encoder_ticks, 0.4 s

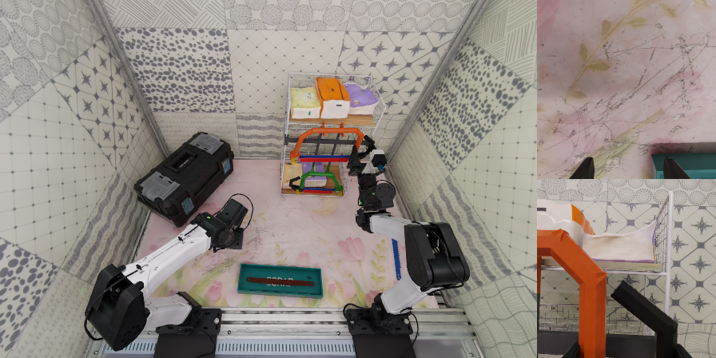R joints 6 95 45 76 5 -4, 462 -271 348, 90 0 43, 0 -100 1, 61. L joints -34 72 51 -51 -11 -28, 232 185 121, 33 -3 -94, -8 -100 1, 50. Camera -119 62 894, 63 -1 -78, 0 -100 1
2120,3129,2558,2917,2104,2002,61,1664,2868,2629,1465,1926,1734,50

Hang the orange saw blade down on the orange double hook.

2118,3143,2540,2947,2103,2013,21,1664,2868,2629,1465,1926,1734,50
